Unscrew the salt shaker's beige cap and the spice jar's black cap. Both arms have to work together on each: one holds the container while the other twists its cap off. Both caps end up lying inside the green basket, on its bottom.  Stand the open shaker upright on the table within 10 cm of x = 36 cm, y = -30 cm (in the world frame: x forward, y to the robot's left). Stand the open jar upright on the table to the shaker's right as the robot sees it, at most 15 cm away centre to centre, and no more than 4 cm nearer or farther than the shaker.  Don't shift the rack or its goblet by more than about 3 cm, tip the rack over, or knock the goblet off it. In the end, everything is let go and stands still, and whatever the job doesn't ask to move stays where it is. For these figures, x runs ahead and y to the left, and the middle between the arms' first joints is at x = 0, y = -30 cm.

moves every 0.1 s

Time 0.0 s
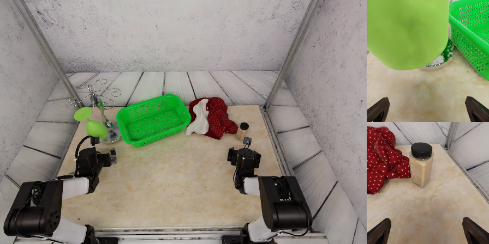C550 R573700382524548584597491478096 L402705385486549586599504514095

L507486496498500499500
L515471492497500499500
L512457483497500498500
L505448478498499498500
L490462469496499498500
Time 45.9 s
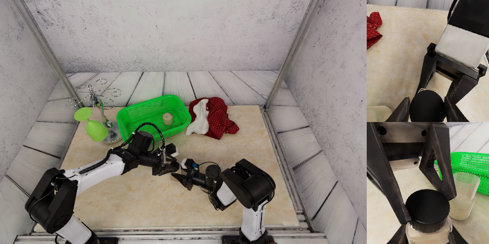C550 R490695351411518542543500590043 L496691354580558512519494402041

R511490520504538502490 L508489519505466496490
R512488519505538503490 L508487518506467495490
R512486518505529504490 L508480517507476493490
R512485516505520504490 L508476514507485492490
R511485514505513505490 L507475512506492492490
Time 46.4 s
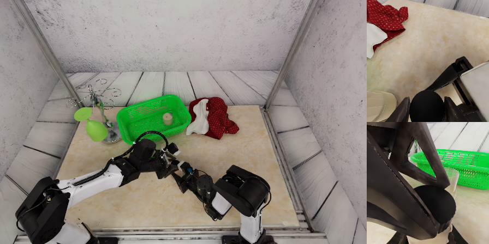C550 R491696353428520566567497574043 L497690356573559534545495411041

R510485512504509505490 L502478514506493495490
R506485509504506506490 L501479514506494496490
R505485507504505506490 L502478514506495496490
R504487506504504505490 L502477513505495496490
R502490504503503504490 L501480512505495496490
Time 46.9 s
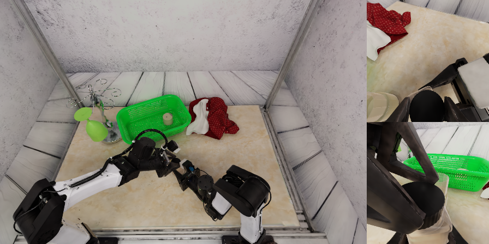C550 R492693355432516571572497569043 L497686357573558535546495412041

R501495503 L501484511505496496490
L501487511505496497490
L502489511505496497490
R499503500 L502489511505496497490
R499504500 L502488511505496497490
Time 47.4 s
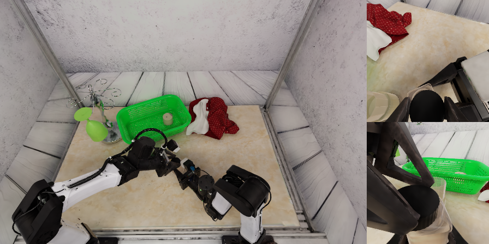C550 R493691356432513572573497568043 L497685358573558536547496412041

R499503500 L502488511505496497490
R499503500 L503489509505497496490
R499504500 L503491507504498497490
R499504499 L502495504502500498490
R499504499 L501498501
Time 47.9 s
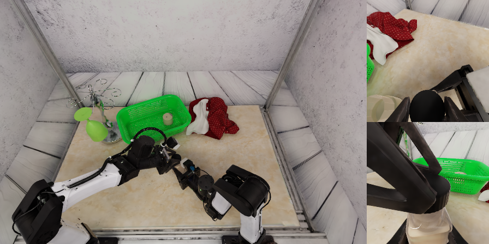C550 R493692356432513572573497568043 L498682360573554541550498413041

R500503499
R500502500
R500502500
hold
R500502499
L500502499
L500502499
L500502499
L499502499
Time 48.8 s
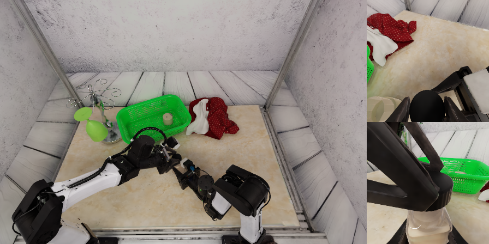C550 R493692356432513572573497568043 L498682360574554540549498413041

L499502500
L499502500
L499502500
L499502500
L500502500
L500502499
R502499508500498499490 L493497509500498501490
R505498516500497499490 L486492518500497501490
R510497525500495500490 L480489530500493501490
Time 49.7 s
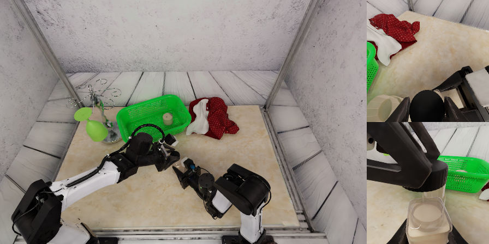C550 R494693359432515571572498569043 L495679364573553543552498415041

R514494531501494500490 L478492536499491502490
R514495530501491500490 L479498536497491503490
R513502527500489499490 L480508536496490505490
R513508525500487499490 L479514536495489505490
R514511524500486499490 L479517537495488505490
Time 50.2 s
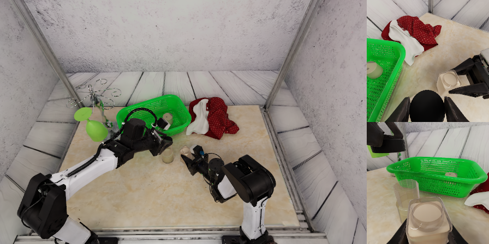C550 R503693373428515568569499572043 L487675380566554552563498422041

R509508516500488500490 L483515528496489505490
R505505511501489500490 L483517529497489504490
R502504508502490500490 L482518531497488504490
R504506511502491500490 L479521539496486504490
R505505509502494500490 L482519532497488503490
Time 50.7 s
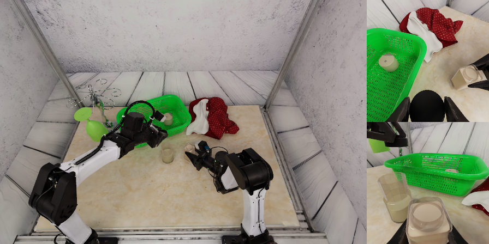C550 R507697379422515561562501578043 L480680393557558558572498431041

R504504506502496500490 L482520531497488503490
R500504501503496500490 L483522531497488502490
R499505502503496500490 L481523539497486502490
R501501503504498500490 L483520531497488502490
R502502502503499500490 L483520532498488502490
